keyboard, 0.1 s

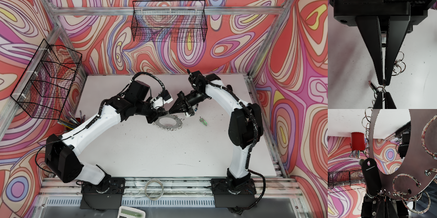R 21 700 462, -86 38 -33, 35 -4 -94, 2. L -13 695 450, 70 67 24, 33 -2 -94, 2. Camera 937, -2 83 56, 100 2 0

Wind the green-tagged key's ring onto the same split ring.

R> a2 s1 x2 L> x2
